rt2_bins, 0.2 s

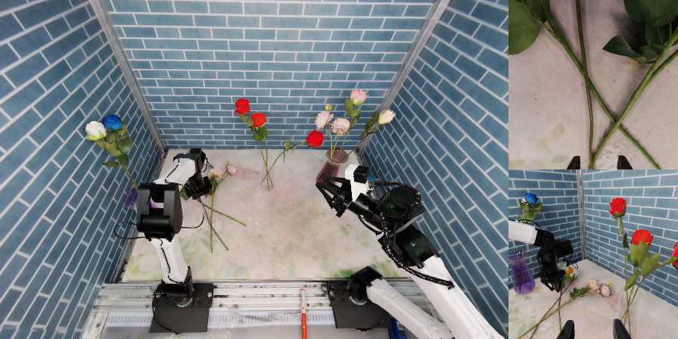R 215 -137 398, 67 74 0, 74 -67 0, 28. L 366 287 93, 4 -1 -100, 43 -90 3, 26. Camera -145 73 876, 65 -2 -76, -1 -100 1

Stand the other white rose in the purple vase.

0 128 128 128 128 128 128 179 128 128 128 128 129 128 184
